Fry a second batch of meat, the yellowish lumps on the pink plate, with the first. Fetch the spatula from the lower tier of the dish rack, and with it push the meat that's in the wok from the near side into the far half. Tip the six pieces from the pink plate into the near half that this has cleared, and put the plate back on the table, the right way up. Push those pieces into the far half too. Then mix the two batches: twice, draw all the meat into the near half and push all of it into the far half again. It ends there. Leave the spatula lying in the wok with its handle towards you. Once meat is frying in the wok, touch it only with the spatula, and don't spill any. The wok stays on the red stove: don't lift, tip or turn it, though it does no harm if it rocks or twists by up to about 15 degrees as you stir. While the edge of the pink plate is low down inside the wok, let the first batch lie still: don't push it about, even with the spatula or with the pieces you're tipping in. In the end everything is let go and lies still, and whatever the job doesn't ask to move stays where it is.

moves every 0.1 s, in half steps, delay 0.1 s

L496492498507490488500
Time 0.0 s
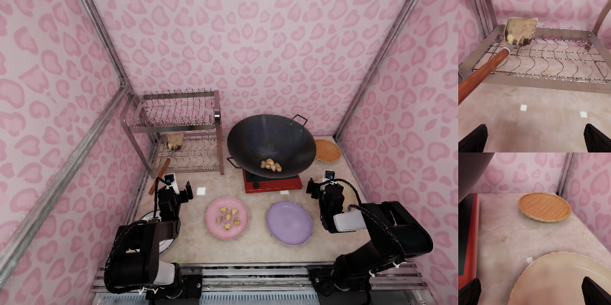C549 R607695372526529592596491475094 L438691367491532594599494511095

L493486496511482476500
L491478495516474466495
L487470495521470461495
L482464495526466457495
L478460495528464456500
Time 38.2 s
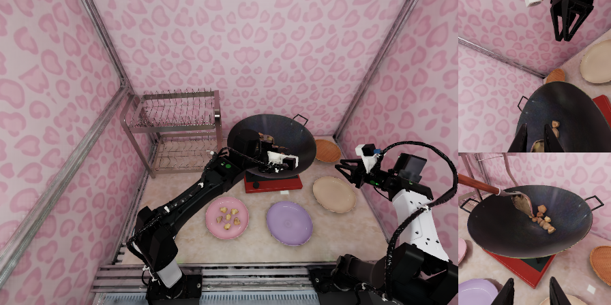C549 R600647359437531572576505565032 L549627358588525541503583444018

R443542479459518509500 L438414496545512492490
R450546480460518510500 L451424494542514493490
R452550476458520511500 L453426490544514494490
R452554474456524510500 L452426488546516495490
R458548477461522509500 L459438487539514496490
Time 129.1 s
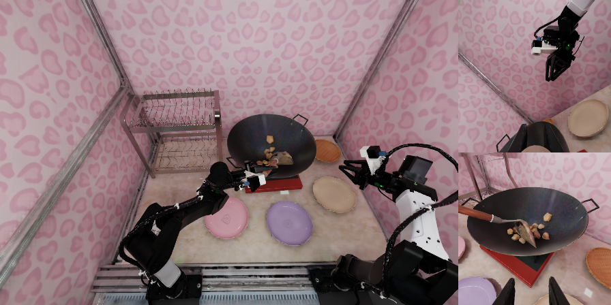C549 R604646358437528573576502565030 L540634345598483512520567429018

L522502578484490521490
L535512566498484524490
L544534549502480526490
L547546544505478525490
L552554537506478523490
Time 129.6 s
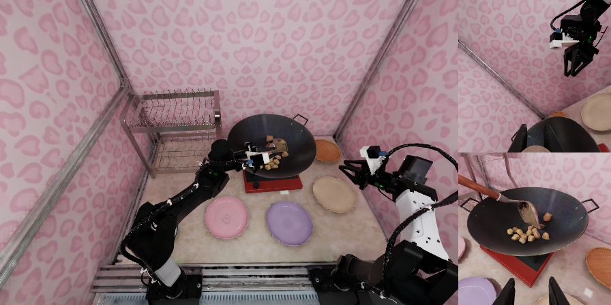C549 R604646358437528573576502565030 L541623356598489518521570432018

L552554537506478522490
L550548538507480520490
L545540538507482517490
L541534534507486513490
L537534529505488512490
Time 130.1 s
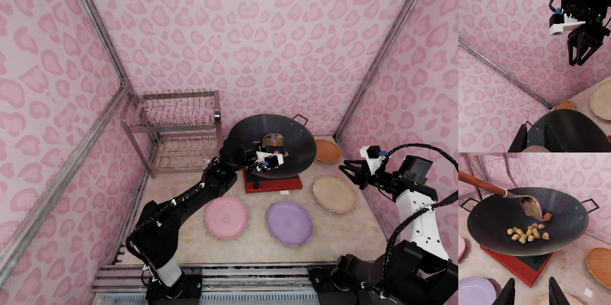C549 R604646358437528573576502565030 L548625358596495527521577440018

L534536525503490511490
L534536521501494510490
L536532517501496507490
L535530515499498506490
L532530513499498506490
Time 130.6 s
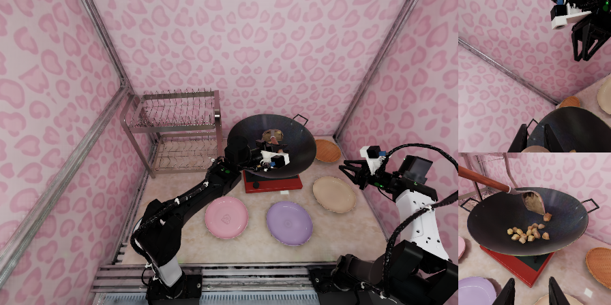C549 R604646358437528573576502565030 L551625360595497531521580444018

L527532513497500505490
L522534514497500505490
L521534516495500504490
L522534514495500504490
L520532513495500504490
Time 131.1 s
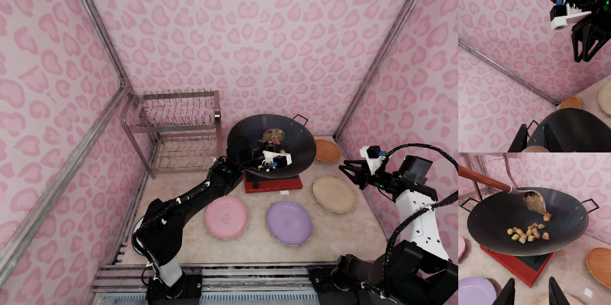C549 R604646358437528573576502565030 L552625360595497531521581445018

L518528510
L512518504
L504502500
L500492500
L500492500
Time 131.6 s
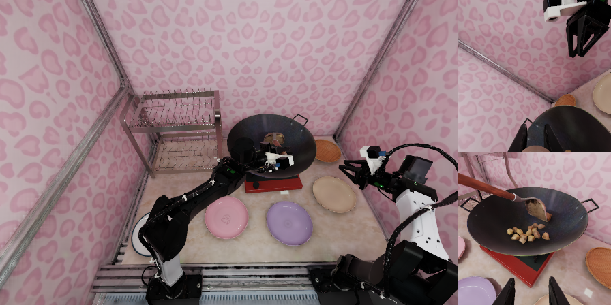C549 R604646358437528573576502565030 L555629361595500531519580443018

L500496500
L498500499
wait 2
L486482504499508486490
L473464508497516471490
L463452510497524460490
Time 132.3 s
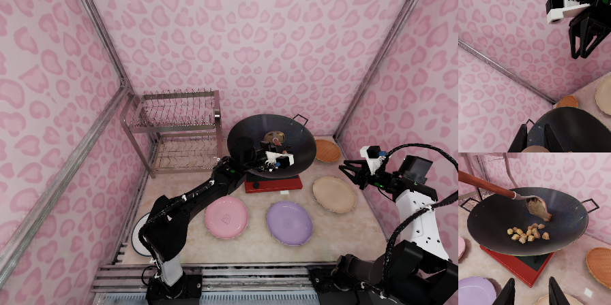C549 R604646358437528573576502565030 L555627362595497530521580443018

L452452513497528455490
L454472518495528459490
L458490518493526462490
L474508536494520469490
L484518555495514475490
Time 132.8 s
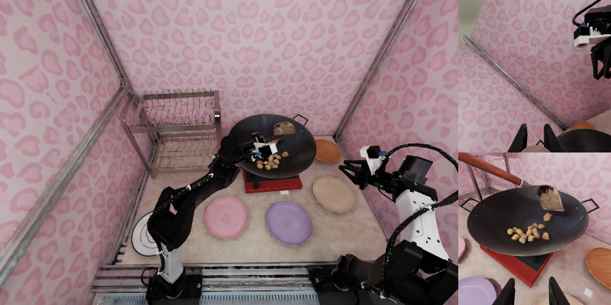C549 R604646358437528573576502565030 L547620368594473519533573440018

L495518572499508481490
L501512578501502485490
L500502559504500488490
L497512548499502493490
L492528544493504496490
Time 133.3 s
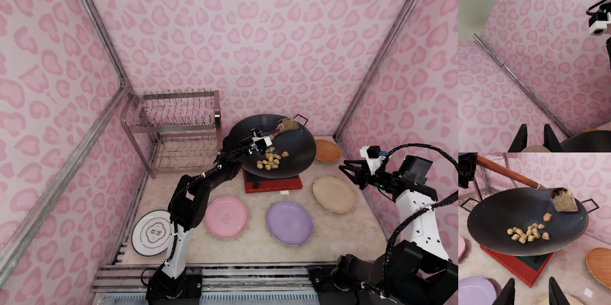C549 R604646358437528573576502565030 L549625381592464517538569439018

L490542544484506500490
L489556546478508504490
L490550540474508506490
L491536534477508506490
L493524530477508506490
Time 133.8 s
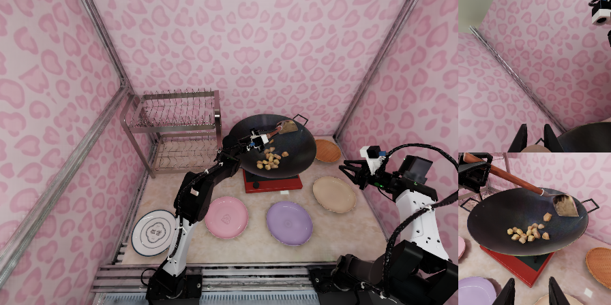C549 R604646358437528573576502565030 L548630388592465515536566434018

L496530532474508506490
L495538529470508509490
L494542528469508511490
L497548519468508512490
L501550512469506515490
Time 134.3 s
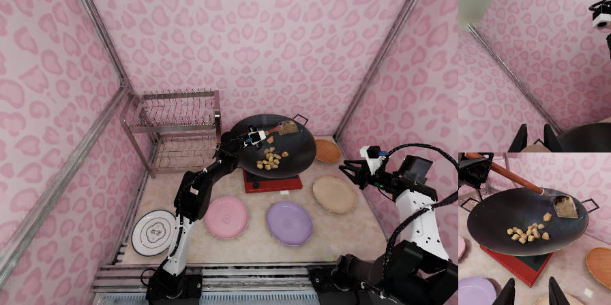C549 R604646358437528573576502565030 L546629390593466513532564431018

L502556496468506517490
L501562482466506520490
L499564472463508523490
L497562469461508522490
L499556456465508522490
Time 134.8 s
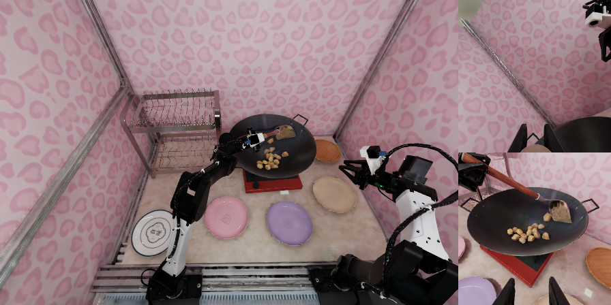C549 R604646358437528573576502565030 L545632387595471513529564429018

L503554445471506521490
L508558427482502517490
L513562414490500515490
L513562414494498511490
L511564417492498511490
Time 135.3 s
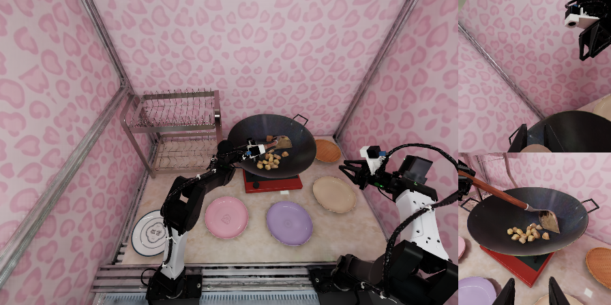C549 R604646358437528573576502565030 L544638375596477514526565429018

L509568421489500512490
L507574420486500513490
L505564444480502512490
L504560443471504516490
L502558437464508521490
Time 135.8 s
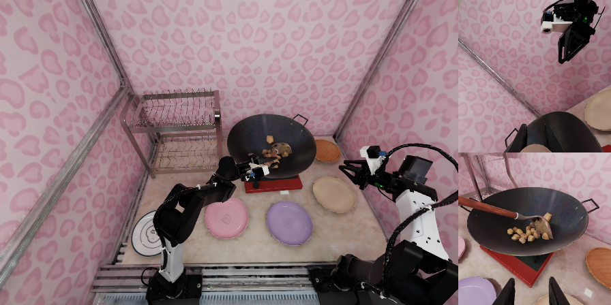C549 R604646358437528573576502565030 L545644361596478515527571435018

L495550420459510521490
L490544417457510520490
L486544422456512519490
L482542429456512517490
L486542447456512517490
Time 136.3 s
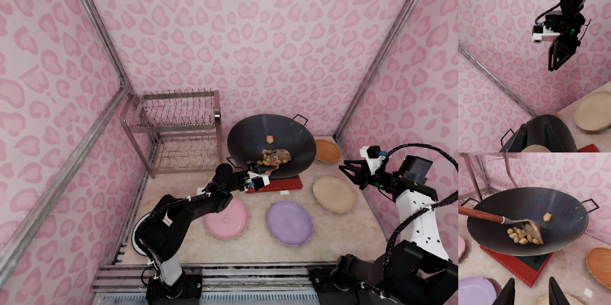C549 R604646358437528573576502565030 L543641349597482516524571434018

L490542463456512517490
L497526496456514519490
L499510522457514520490
L499488545460512519490
L498476558467508519490
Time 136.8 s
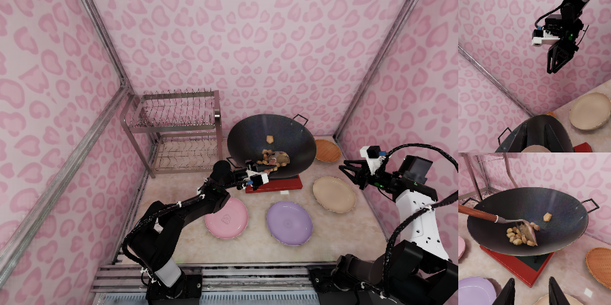C549 R604646358437528573576502565030 L541637348598486515521568430018

L507480554483498518490
L517488548498488521490
L532506538508480523490
L540518535514474524490
L543526530514476521490
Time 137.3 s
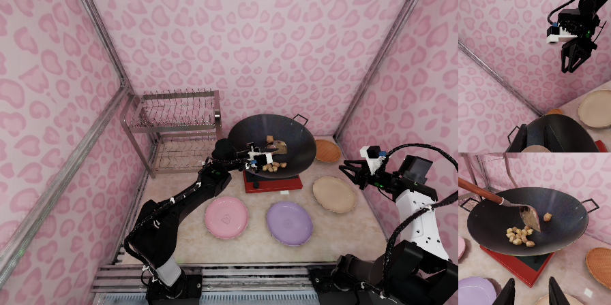C549 R604646358437528573576502565030 L544626357598492519519570432018

L539530525510480519490
L527528526508482515490
L521520525507484513490
L518514521507486508490
L516510516505490507490
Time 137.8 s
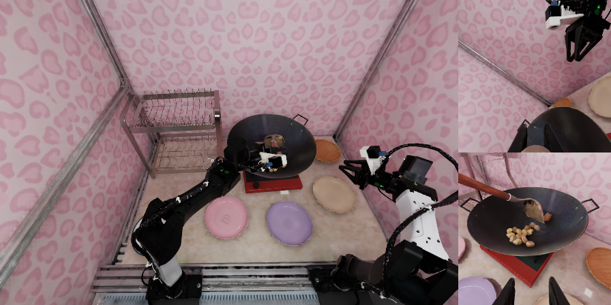C549 R604646358437528573576502565030 L551628360596498528519578440018

L515508510504494505490
L517506507503496504490
L518504505
L514506503
L508506502
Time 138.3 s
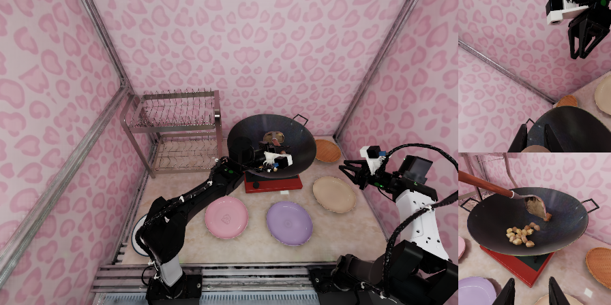C549 R604646358437528573576502565030 L554628361595499531519580443018

L503508504
L502508505
L502508505
L502506505
L501506503
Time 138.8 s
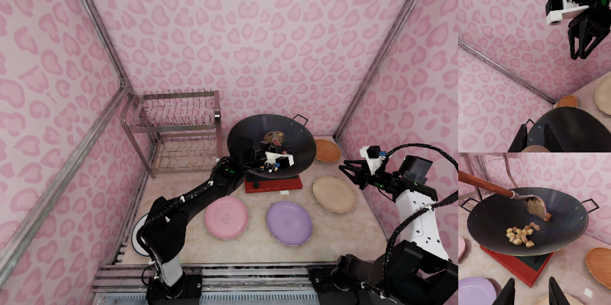C549 R604646358437528573576502565030 L554628361595499531519580443018

L501504503
hold
hold
hold
hold
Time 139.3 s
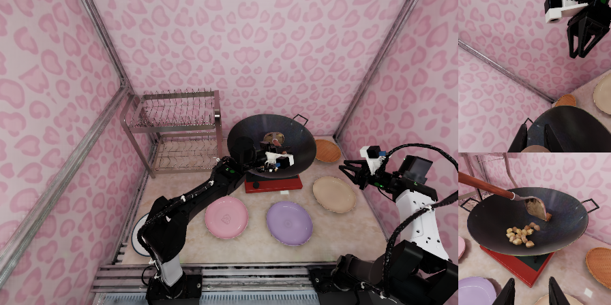C549 R604646358437528573576502565030 L555629361595500531519580443018

hold
L514490525502490501490
L527480551504480502490
L529478556504476502490
L521484566505478503490
L514492576505482503490
L509500564504488505490
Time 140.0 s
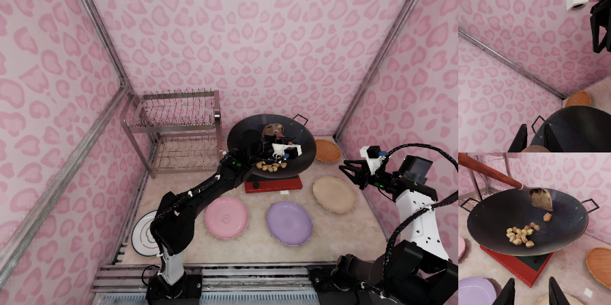C549 R604646358437528573576502565030 L560623370592498540524582448018

L500506568507492504490
L486508577508496502490
L485502565509498500490
L484512559505500498490
L490522544501502498490
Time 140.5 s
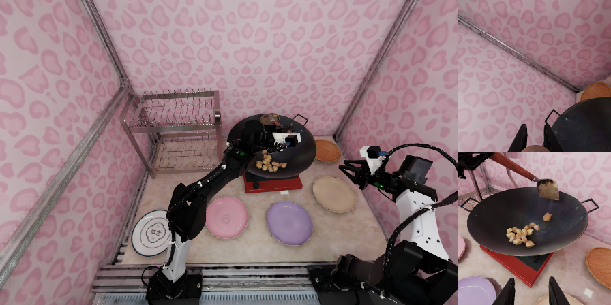C549 R604646358437528573576502565030 L560624385589497546527584453018

L496532532497504496490
L499540522496506495490
L497538510496504495490
L496534503497504494490
L496534495498504495490
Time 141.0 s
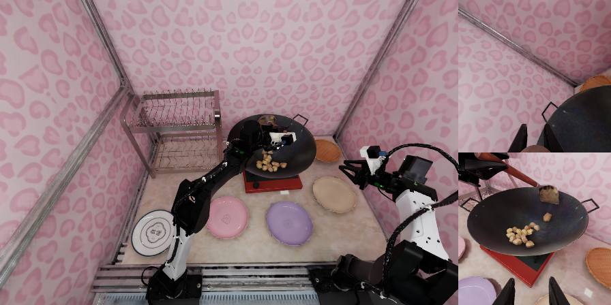C549 R604646358437528573576502565030 L559631391589498546527583452018

L498536492497504496490
L499536490497504496490
L498542487495502497490
L500552479492502498490
L499558472487500500490
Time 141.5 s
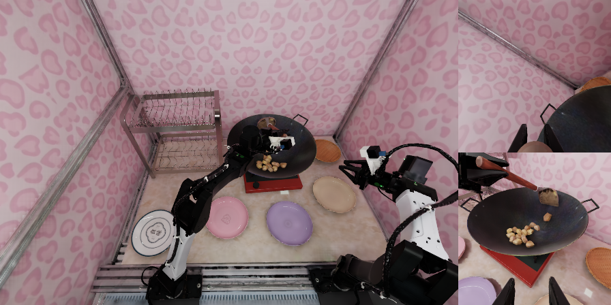C549 R604646358437528573576502565030 L560634390589494545528584454018

L497564464481500501490
L493568458474500502490
L495568450469500503490
L498564444466498504490
L497560446464498503490
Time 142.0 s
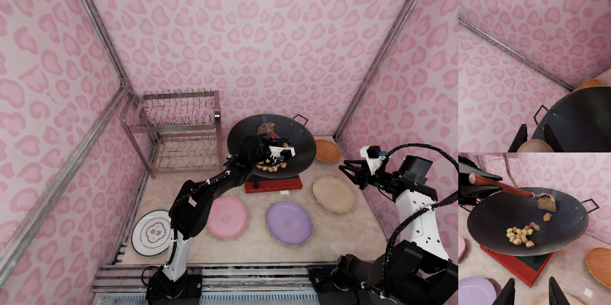C549 R604646358437528573576502565030 L560640383590493544529584454018

L499560443464498503490
L501560439464498503490
L500560436463498505490
L504558434462498507490
L504558434462498507490
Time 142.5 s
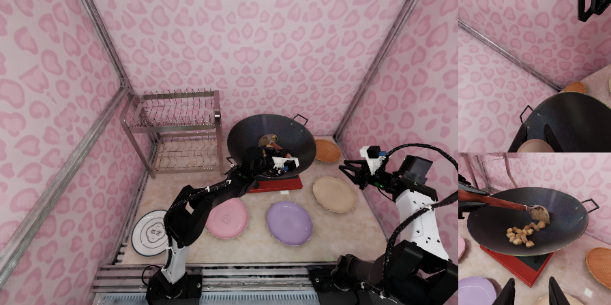C549 R604646358437528573576502565030 L562645372590497544528581448018

L503556431459498508490
L505556423458500507490
L507552415456502506490
L509550407453504507490
L507546404454506505490
